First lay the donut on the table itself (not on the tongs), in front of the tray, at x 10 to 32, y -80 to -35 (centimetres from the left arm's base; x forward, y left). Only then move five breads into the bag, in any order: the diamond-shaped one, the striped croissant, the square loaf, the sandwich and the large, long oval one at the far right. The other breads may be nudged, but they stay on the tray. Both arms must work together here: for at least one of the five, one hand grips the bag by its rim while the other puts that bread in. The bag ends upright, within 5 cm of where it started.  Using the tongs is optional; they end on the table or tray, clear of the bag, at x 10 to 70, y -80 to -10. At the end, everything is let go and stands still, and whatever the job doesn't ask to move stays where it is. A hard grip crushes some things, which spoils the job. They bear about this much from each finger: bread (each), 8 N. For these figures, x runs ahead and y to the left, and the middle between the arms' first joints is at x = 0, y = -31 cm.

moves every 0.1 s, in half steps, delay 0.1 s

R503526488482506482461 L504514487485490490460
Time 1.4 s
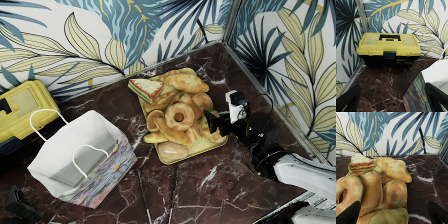C563 R538657337455530584589504546094 L410616258444535575579494561095

R509550476463512467461 L510528474471480482460
R499534464456514452478 L526516468460472472464
R489500462457514446500 L541494466456464468484
R484474455461512443500 L557480469459464465492
R489468448461514442500 L566480469461464461500
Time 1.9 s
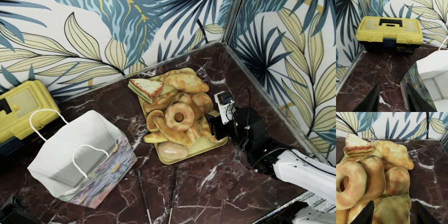C563 R534659333465553578590495544055 L417616259446555564574494567041

R494470437460514439500 L566492478460466463500
R495470431460514436500 L562496492460468468500
R473476445462510440500 L545524513461474475500
R451480459466506446500 L530548525463482480500
R449518491473506454500 L503560512468486487500
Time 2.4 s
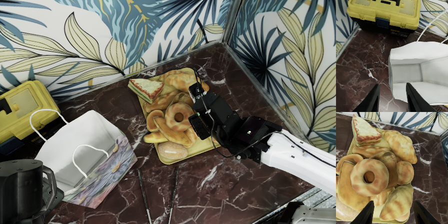C563 R521647326484573566586477546055 L431612266454577544563493577041

R456554514479508461500 L489554504476492495500
R490574526485508471500 L488530492486494498500
R506568529492508480500 L487514489491496500500
R514530522498506490500 L491508491493496501500
R511504519502504496500 L492508489493496501500
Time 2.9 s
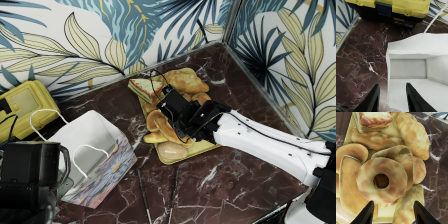C563 R512657328499583556581468549055 L431619268456583535561499580041

R506500510 L492508489493496501500
R504500506 L492508489493496501500
R503500504 L493508492495498502500
R503500504 L495506496
R504500502 L497502496
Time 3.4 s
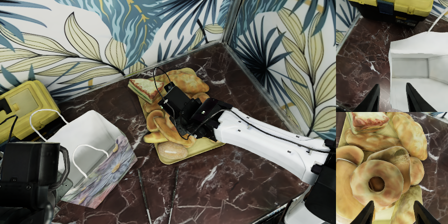C563 R514657330500582557582468547055 L431620267456584533560500580041

R504500502
R504496502
R502496501
hold
hold
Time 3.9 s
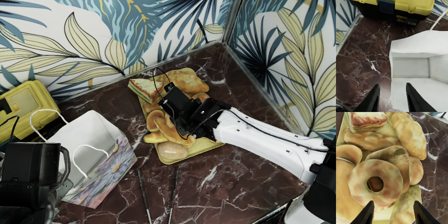C563 R514658330501582557582467547055 L431621267456584532560501580041

hold
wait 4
R491512514504500502500
R485524526
R485538537
R489544541
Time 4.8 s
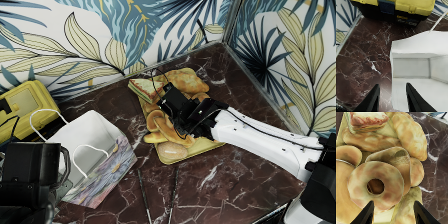C563 R513660331502582557581466547055 L430621267455584532560501580041

R498540537504500502500
R504538529501502503500
R504528515
R505526504
R504520497496498500495
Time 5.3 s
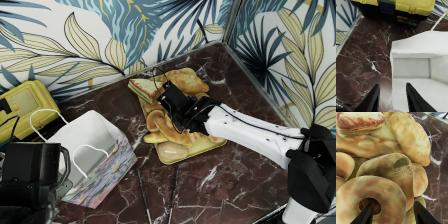C563 R513666338503581558582465545055 L430621267455584532560501580041

R504518495496498500495
R504518495496498498495
R503518495496498500495
R503516495496500500495
R500512496497500501495
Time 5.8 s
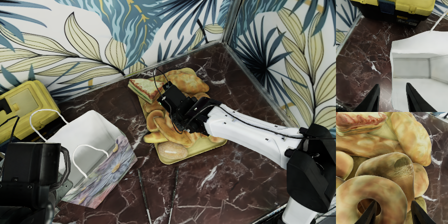C563 R513667337503582558581465546047 L430621267455584532560501580041

R499506497499500502495
R499502497499500502495
R500500500500500500495
R499496502500500500495
R499496502500500500495
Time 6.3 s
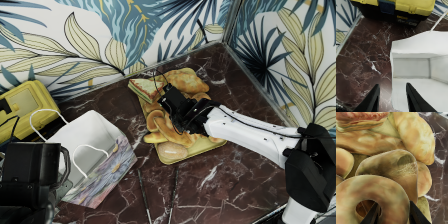C563 R513668337502582557581465547038 L430621267455584532560501580041

R499496502500500500495
R500496500500500500495
R500496500500500500495
R500496500500500500495
R500496500500500500495
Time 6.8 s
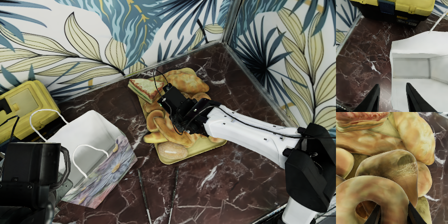C563 R513668337502582557581465547031 L430621267455584532560501580041

R499496502500500500495
R499496502502500501495
R497496501502500501509
R499496502
R499496502
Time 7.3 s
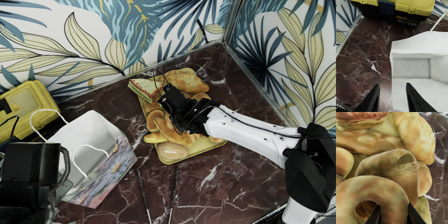C563 R513668337503582557581465547031 L430621267455584532560501580041

R499496502
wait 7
R509484486497502496500 L488502512503500499500
R517472473493504492500 L476502522504502500500
R535450441481506493500 L474514527
R548430414472510498500 L479526530505504498500
R561434387462514506500 L486538529502506496500
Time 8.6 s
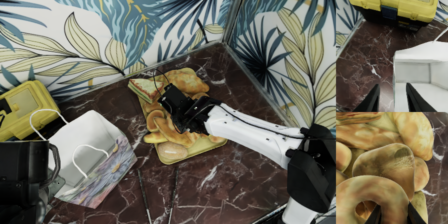C563 R515667335506584554581464547031 L426620268454582533558500581041

R568448371452516512500 L489540528502506496500
R581480364445518513500 L491534520502504496500
R591510362440518509500 L491536514498502495500
R597532362439516506500 L498524508
R594538368441516507500 L505512509500504496500
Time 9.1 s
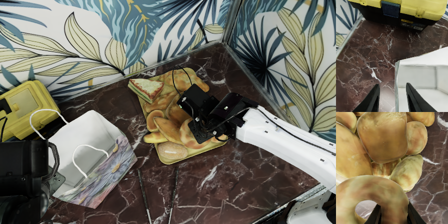C563 R528656315502595532587483545031 L421629270453583530557502582041

R589546374446516507500 L509506509502506496500
R588550380450516507500 L509506509500506496500
R566576414464514505500 L510506507500504496500
R542596445479510508500 L510504507500504496500
R523594460483506503500 L508504506
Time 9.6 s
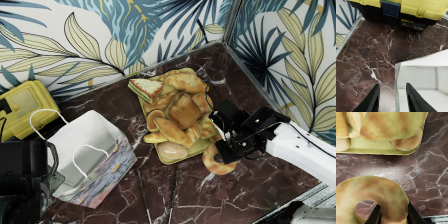C563 R546666297501600506592496538031 L421630271454583531558502582041

R514578467487502500500 L506502505
R503542479490500502500 L505502504
R501526483491500500500 L503502504
R503516484491500500500
R505514480490502497500
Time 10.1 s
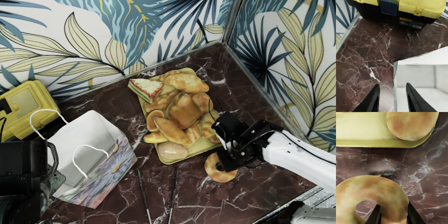C563 R548676294500600504593498537031 L422630271455584531559501581041

R508514479488502497500
R509514477488500497500
R510512478488500497500
R509508482493500497500
R505502489
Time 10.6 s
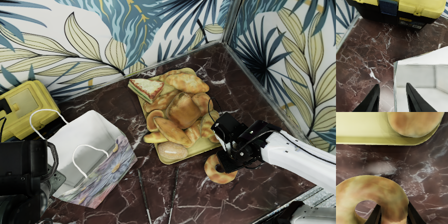C563 R548678293500600501593499537031 L422630271455584531559501581041

R505500494
R504500497
hold
hold
hold
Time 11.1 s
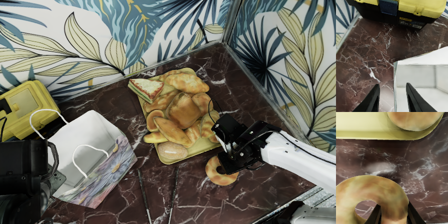C563 R549678292501600499593499537031 L422630271455584531559501581041

hold
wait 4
R494508513510502503500 L500498500500500500460
R489516523521502508500 L500498500500500500460
R486522524527504508500 L500500500500500500483
R483520527532502511500 L500502496
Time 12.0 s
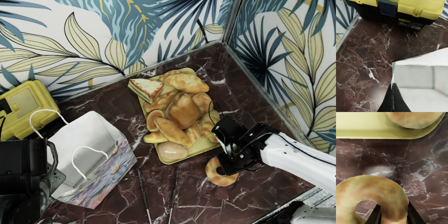C563 R549680291501600500593499536031 L422629272455584532559500581002

R480516528534500512500 L500504496
R482516529535500510500 L500502496
R489518519530498508500 L500502496
R494518508522498504500 L500502496
R493506510518498504500 L500502496
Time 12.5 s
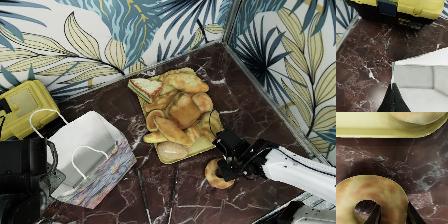C563 R550688290499599512593496535031 L422629272455584532559500581002

R489496515515500505500 L499502497
R486488520514500507518 L499502497
R487490518511500505518 L499502497
R490490515512498503510
R491490514510498503500
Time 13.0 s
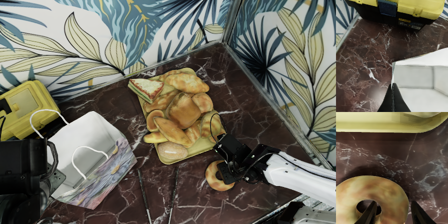C563 R550689290499599515593496535048 L422630272455584532559500581002

R492492512508498502500
R494494508
R497496505
R498498504
R498498504
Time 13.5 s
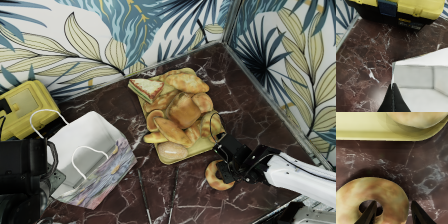C563 R549688291498598518593495536048 L422629272455584532559500581002

hold
hold
hold
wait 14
R511482485494500495500 L501498498
R524464474489500490500 L501496498
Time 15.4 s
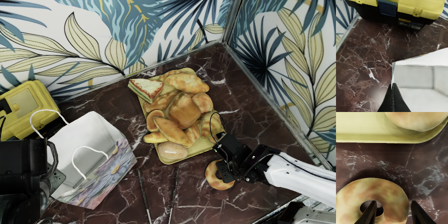C563 R549688292498598519593495536048 L422630272455584532559500581002

R505422498496490498500 L500492504500508500499
R486390524504480506500 L497488510500516500499
R469390565509460513540 L495486515497526501499
R463410591513444515540 L491486518496534500499
R464438603513438515524 L488478525495540502499
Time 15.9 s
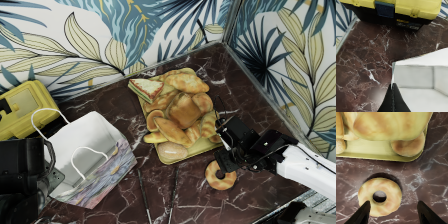C563 R545670300491597524590497544077 L421629273457584534563501578002

R457456608515434516500 L488472534495542506499
R447462615520434523500 L494470541489546508499
R442462621526434528500 L499472548486548511499
R440466620527434531500 L510470554482550514499
R441468618527434531500 L519468553481552516499
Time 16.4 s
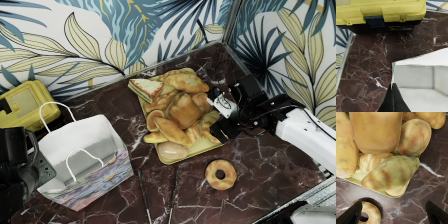C563 R541661322476593528574499567090 L418625277460584537577509563002

R441468618528434533500 L531464555481554522499
R441466618530436534500 L540460555481556526499
R440472620534436536500 L556454555485556531499
R438478621536438535500 L559450557490554535499
R440494622537444533500 L564452546493550537499
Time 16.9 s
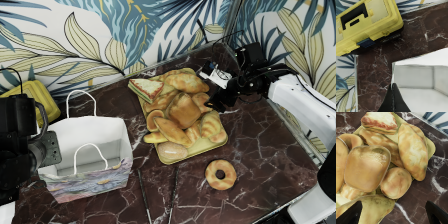C563 R534657351449581530546496589090 L424618289460582541591528531002

R442506625538452532500 L566452538496548540499
R442534607532462526500 L568452530503544539499
R442558590525472521500 L568450528510542540499
R446568547511480514500 L567452519515538538499
R449566518501486512500 L565454507518534537499
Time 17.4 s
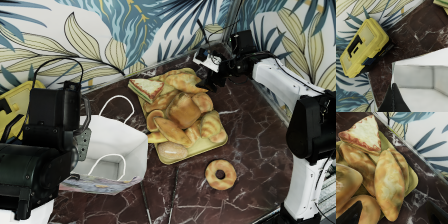C563 R527663373434568531529484595090 L438613295458576550588548502002

R460534501500490509500 L558460495517528535499
R464508496502492510500 L552464489515524534499
R471498495502492510500 L541472484515518529499
R478500494500494509500 L534476481514512527499
R481502493498494508500 L526482483512506521499
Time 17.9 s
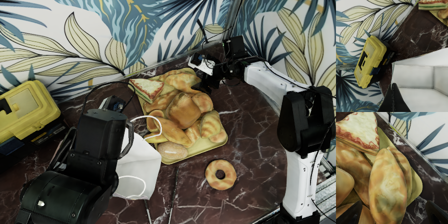C563 R523671376433567530526483595090 L453611292456564562574566485002

R480504491497494507500 L521486488510504520499
R483506490497494507500 L516488494509502513499
R486508491496496505500 L511490496506500510499
R494508495 L502488501506498505499
R499510497 L499488502506498501499
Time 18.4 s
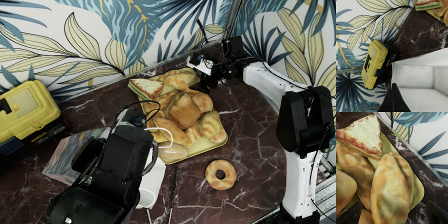C563 R521670376429565529523483596090 L458612289453559566566573481002

R503506499 L496486505507496499499
L497486505508496497499
L498486504508498497499
L500486504508498497499
L499486506508498497499
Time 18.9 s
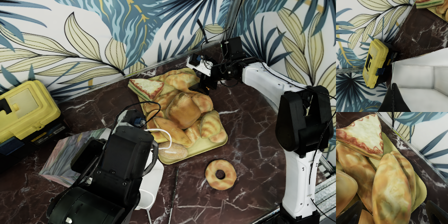C563 R521671375429565528523484596090 L458612289452559565565574481002

L500486504508498497499
L502488505508498497499
L502488505508498497499
L502488505508498497499
L502490505506498496499
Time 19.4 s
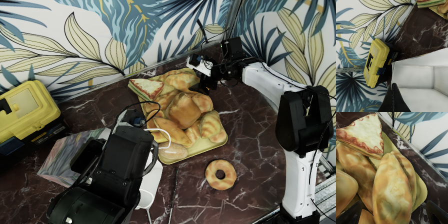C563 R521671375429565527523485596090 L457611289451558565564575482002

L503492504506500496499
L501494503
L502494501
hold
hold
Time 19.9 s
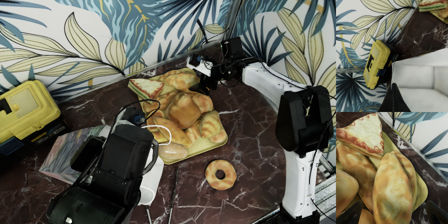C563 R521671375429565527523485596090 L458610290451557567565574484002

hold
hold
hold
hold
hold
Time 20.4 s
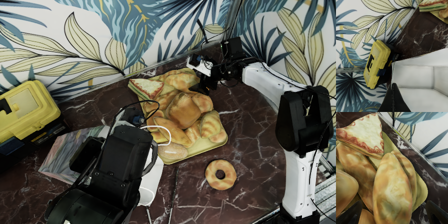C563 R521671375429565527523485596090 L457610290451556567565574485002

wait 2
R494512508503500499500
R489526515505500498500
R482542518
R476554517
R472554511501498498500
R469546505501498498500
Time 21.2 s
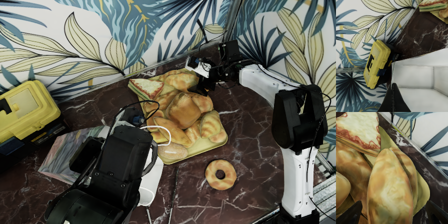C563 R520677377430566528524485596090 L457610289451556567565574485002

R476526504
R483512503
R489504504503500499495
R492506503503500499495
R490506502500500500495
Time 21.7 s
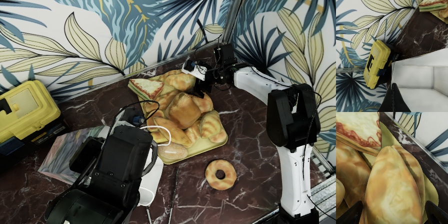C563 R517681378430566527523484596087 L457610289451556567565574485002

R491508500500500500495
R491508500500500500495
R494506499500500500495
R497502501501500498495
R502502501501500498495
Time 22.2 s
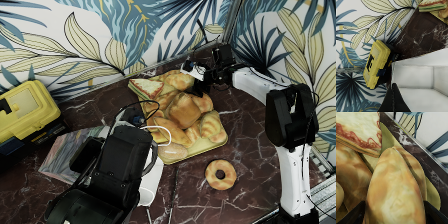C563 R516681378430566527523484596079 L458610289452557567565574484002

R502500501500500500495
R502500501500500500495
R502500501500500500495
R502500501500500500495
R502500501500500500495
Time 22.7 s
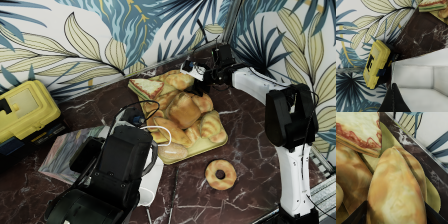C563 R516682378430566527523484596070 L458610289452557567565574484002

R502500501500500500495
R502500501500500500495
R503502499500500500495
R503502499500500500495
R503502499500500500495
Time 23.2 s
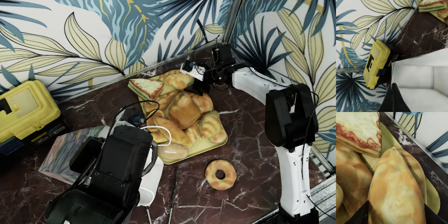C563 R516681378430566528523484596065 L458610289452557567565574484002

R503502499500500500495
R501502498500500500509
hold
hold
hold
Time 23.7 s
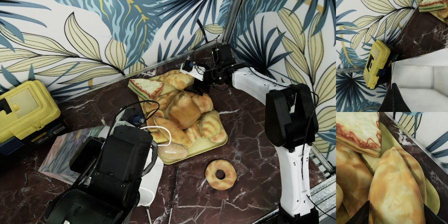C563 R516681378430566528523484596064 L458610289452557567565574484002

hold
hold
hold
R501502498
R502502496
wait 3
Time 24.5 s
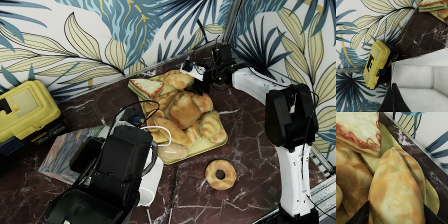C563 R516681378430566528523483596064 L458610289452557567565574484002

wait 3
R504484491493500497500
R506468483488500497500
R504426487494500499500
R502382492501500503500
R508346460505502509500
R514318429507502517500
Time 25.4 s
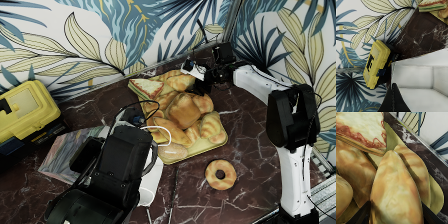C563 R517678375431569524523489597063 L458610289452557567565574484002

R522316389506504520500
R522330371502504523500
R515364358499504526500
R508390353496506527500
R499416344492506530500
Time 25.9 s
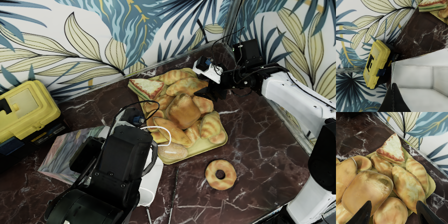C563 R523652351427563527528491596063 L458610289452557567565574484002

R488426339492506531500
R484434335492506531500
R485440336490508531500
R489442342491512529500
R494444351492516527500
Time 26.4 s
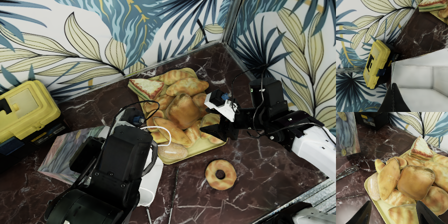C563 R524645315421556524532505595063 L458610289452557567565574484002

R496444361489522528500
R497444368486528529500
R479426386471524537500
R462408404458522546500
R449396449452520546500
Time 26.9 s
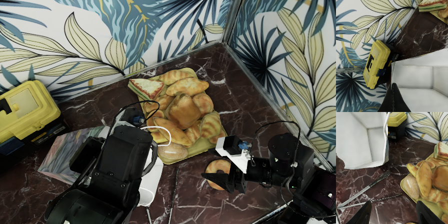C563 R521635281412543523533518593063 L458610289452557567565574484002

R441390479452520544500
R450392503468518538500
R459394507484512534500
R476414504495508529500
R487426505502506523500
